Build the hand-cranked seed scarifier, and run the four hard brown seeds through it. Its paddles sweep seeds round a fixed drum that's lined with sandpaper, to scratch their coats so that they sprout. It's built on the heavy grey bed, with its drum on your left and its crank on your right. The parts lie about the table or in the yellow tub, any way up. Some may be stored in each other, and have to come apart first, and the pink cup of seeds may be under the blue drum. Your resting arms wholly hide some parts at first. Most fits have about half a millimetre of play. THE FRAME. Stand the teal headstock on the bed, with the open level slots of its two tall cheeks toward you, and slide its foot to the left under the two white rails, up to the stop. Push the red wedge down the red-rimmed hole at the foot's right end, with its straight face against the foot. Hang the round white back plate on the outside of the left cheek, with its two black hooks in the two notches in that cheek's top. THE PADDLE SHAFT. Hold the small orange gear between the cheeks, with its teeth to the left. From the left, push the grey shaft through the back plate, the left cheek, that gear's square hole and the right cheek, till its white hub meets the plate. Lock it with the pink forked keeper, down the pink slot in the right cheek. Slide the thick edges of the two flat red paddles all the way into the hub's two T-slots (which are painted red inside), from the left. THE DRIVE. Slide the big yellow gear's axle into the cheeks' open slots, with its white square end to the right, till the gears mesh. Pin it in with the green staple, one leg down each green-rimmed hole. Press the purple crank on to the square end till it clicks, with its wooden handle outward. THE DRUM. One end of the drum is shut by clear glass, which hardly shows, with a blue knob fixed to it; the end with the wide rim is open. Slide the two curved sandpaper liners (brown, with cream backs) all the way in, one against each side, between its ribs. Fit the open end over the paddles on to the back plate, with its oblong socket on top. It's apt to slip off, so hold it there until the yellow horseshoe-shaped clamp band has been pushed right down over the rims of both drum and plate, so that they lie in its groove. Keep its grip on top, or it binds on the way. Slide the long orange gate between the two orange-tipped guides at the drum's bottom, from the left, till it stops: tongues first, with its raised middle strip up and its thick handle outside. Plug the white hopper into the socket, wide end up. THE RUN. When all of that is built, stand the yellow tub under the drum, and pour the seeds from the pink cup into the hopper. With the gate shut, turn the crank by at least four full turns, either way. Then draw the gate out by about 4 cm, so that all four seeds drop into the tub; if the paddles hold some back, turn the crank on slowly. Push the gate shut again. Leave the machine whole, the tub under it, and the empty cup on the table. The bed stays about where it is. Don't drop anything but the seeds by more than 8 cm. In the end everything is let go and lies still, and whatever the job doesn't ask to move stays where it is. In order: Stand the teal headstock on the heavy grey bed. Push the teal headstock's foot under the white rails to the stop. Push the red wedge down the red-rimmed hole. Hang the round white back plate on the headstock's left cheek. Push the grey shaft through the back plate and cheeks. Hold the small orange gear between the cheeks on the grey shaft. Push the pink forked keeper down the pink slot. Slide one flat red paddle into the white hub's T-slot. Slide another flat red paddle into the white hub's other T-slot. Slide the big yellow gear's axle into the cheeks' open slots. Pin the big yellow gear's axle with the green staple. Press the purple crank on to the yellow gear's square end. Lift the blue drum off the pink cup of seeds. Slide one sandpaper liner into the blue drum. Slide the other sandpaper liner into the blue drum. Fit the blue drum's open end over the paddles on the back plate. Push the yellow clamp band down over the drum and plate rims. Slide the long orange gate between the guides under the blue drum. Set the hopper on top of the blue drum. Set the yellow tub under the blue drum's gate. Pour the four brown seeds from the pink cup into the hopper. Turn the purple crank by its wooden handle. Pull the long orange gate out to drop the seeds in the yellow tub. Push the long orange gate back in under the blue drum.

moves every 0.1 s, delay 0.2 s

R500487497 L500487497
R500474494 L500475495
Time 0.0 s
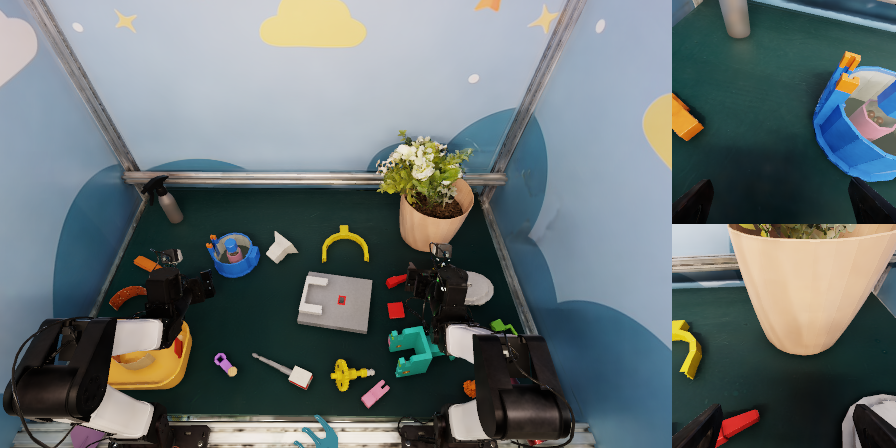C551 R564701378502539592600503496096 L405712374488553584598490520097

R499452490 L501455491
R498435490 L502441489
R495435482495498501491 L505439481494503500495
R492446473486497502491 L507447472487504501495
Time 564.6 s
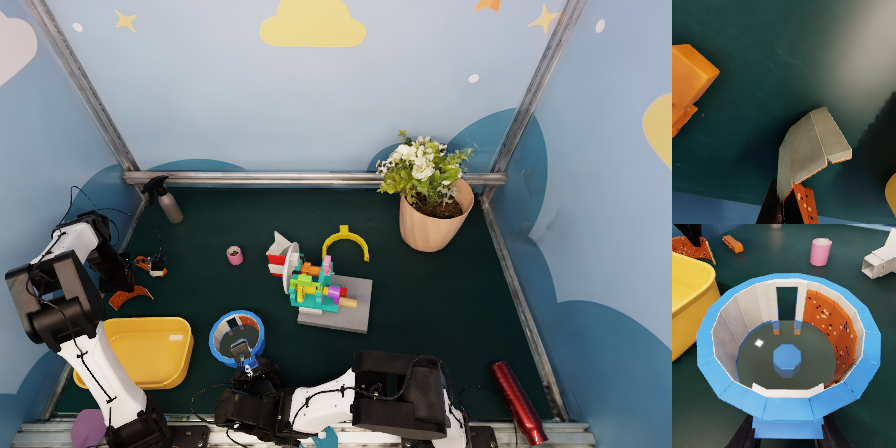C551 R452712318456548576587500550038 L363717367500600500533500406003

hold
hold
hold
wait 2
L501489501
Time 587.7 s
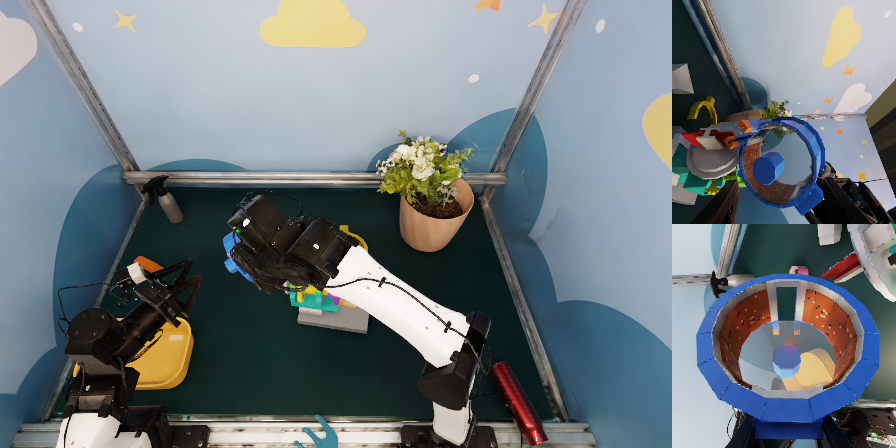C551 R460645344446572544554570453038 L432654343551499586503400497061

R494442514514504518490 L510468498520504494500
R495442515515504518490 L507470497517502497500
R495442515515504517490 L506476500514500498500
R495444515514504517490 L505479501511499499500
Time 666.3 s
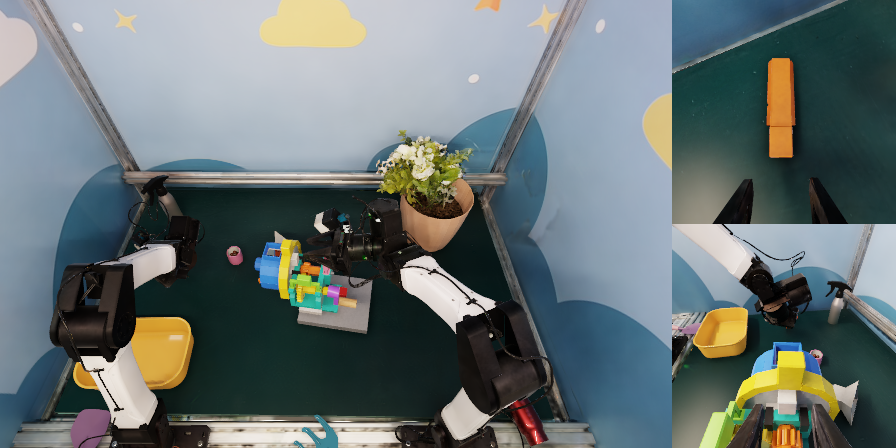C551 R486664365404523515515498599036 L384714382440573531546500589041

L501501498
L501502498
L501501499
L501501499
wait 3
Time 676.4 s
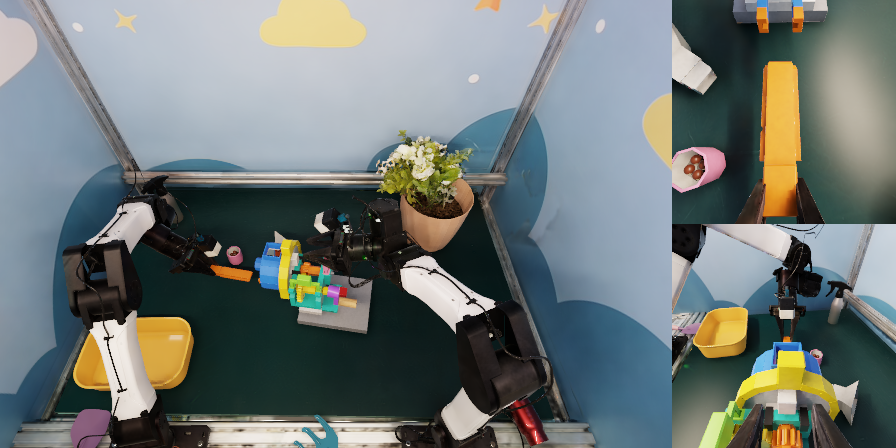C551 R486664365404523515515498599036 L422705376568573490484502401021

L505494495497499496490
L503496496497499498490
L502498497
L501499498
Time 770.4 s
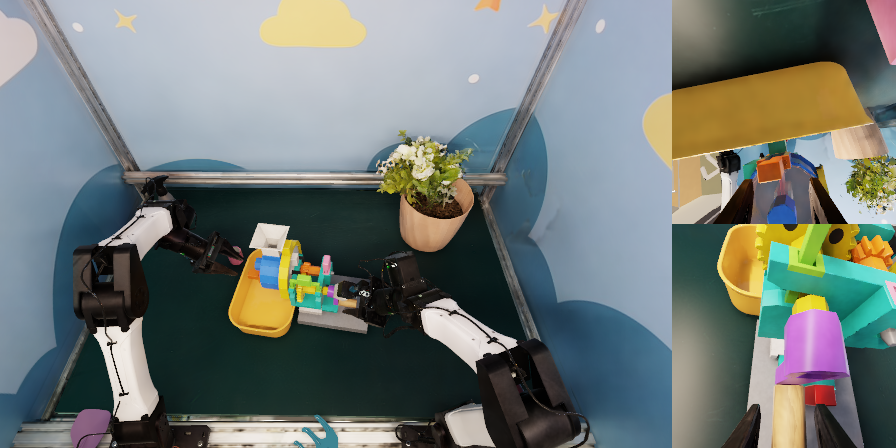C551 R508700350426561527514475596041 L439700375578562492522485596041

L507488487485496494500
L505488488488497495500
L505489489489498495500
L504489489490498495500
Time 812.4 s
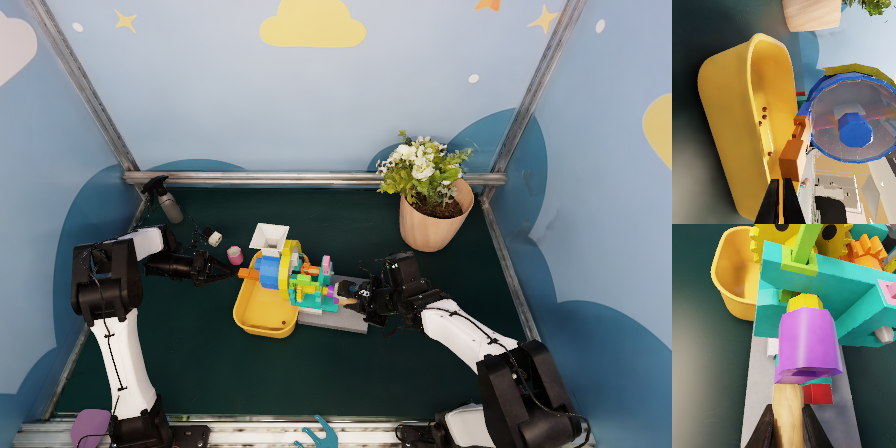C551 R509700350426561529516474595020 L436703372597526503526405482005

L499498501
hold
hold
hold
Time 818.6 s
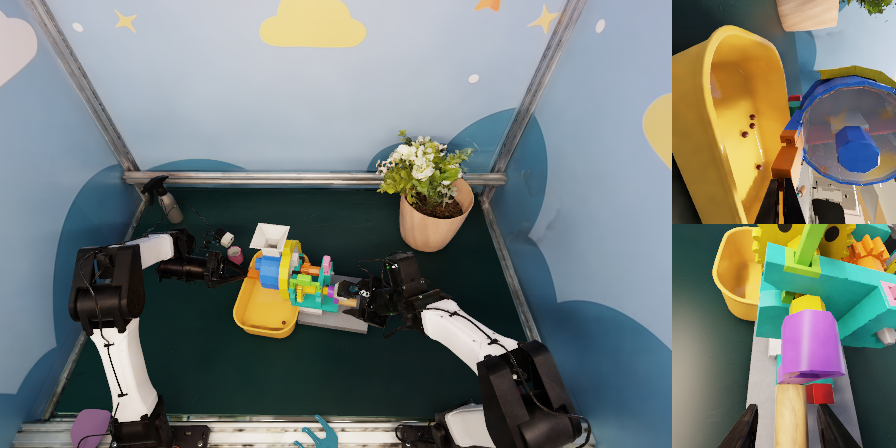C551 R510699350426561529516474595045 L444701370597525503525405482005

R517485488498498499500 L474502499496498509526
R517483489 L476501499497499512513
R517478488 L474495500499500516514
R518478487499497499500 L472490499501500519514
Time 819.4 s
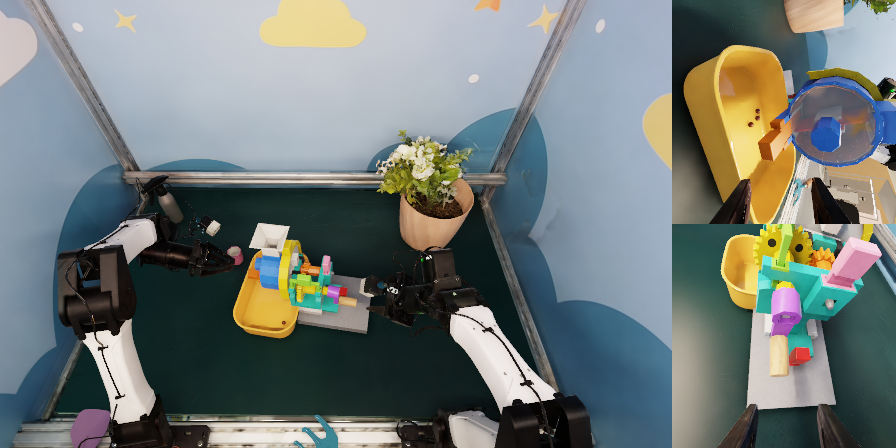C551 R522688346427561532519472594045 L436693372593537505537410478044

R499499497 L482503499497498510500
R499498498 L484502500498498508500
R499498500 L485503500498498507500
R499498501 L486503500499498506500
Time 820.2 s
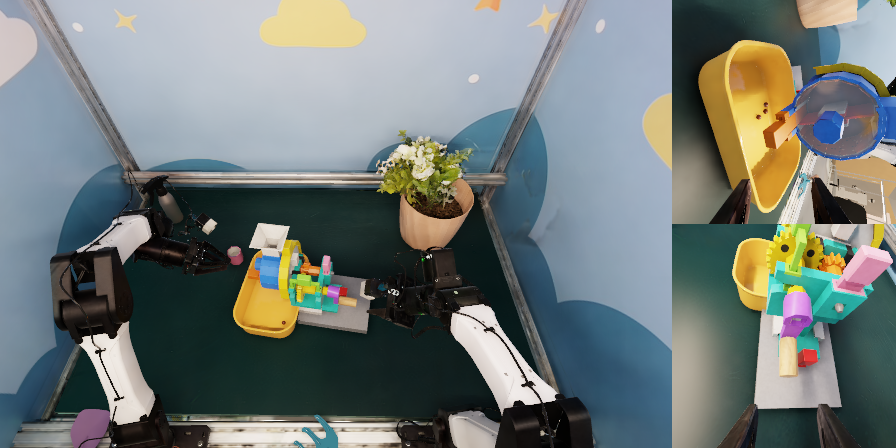C551 R522688344426561529516474595045 L433692371590544504544413479044

L498500500
hold
hold
hold
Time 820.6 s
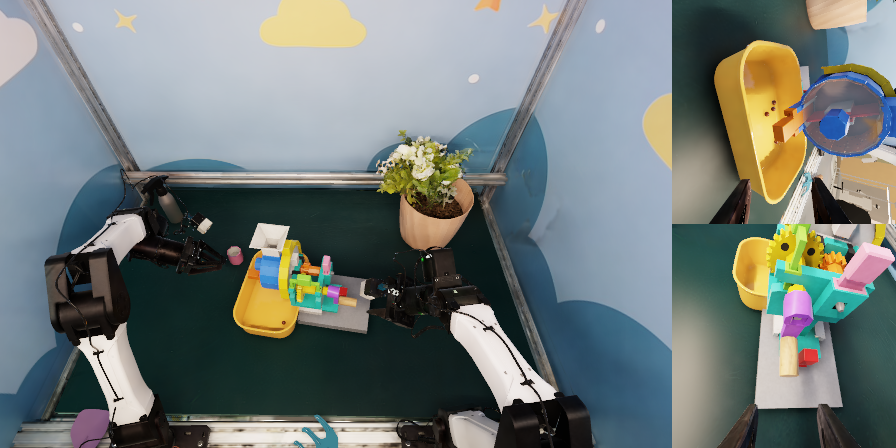C551 R522688345426561529516474595045 L430692372588548505548415480044

hold
hold
hold
hold
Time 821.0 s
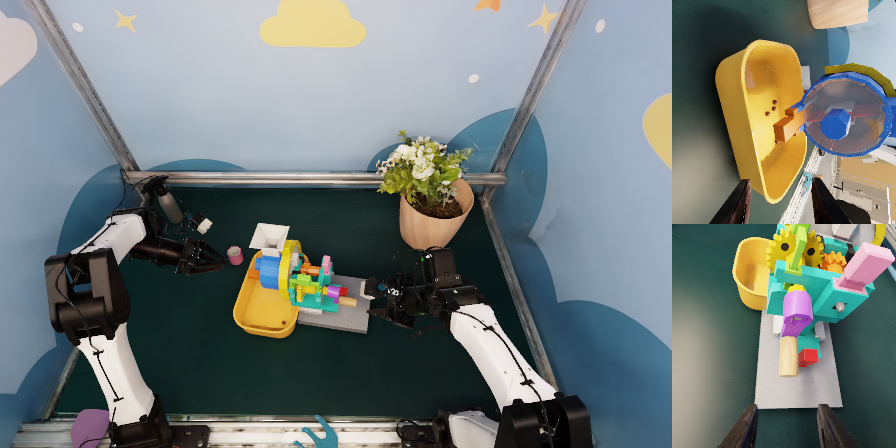C551 R522688345426561529516474595045 L430693372587548505548415480044

hold
hold
hold
hold
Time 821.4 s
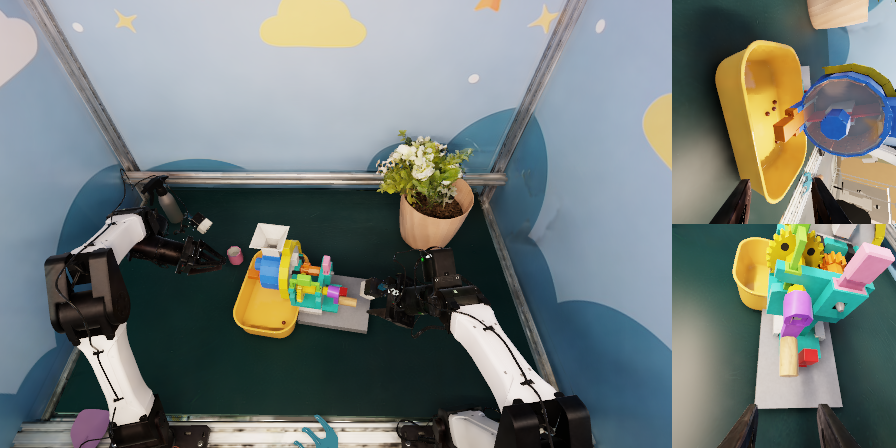C551 R522688345426561529516474595045 L430692372587548505548415480044

hold
hold
hold
hold
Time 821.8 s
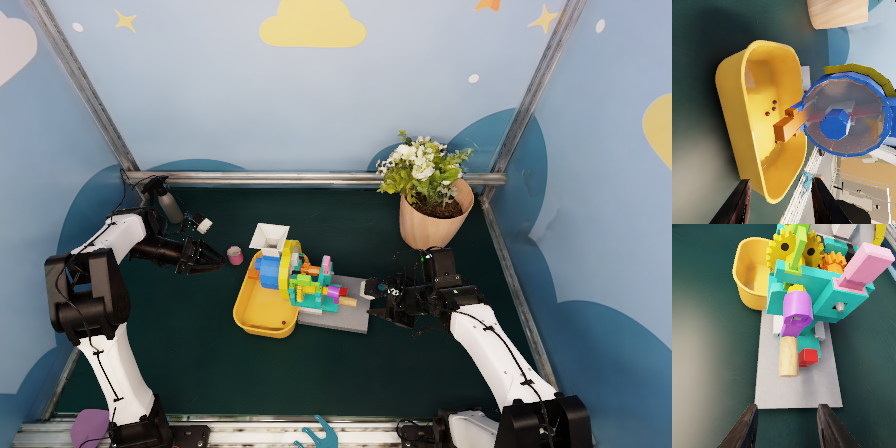C551 R522688345426561529516474595045 L430692372587548505548415480044

done
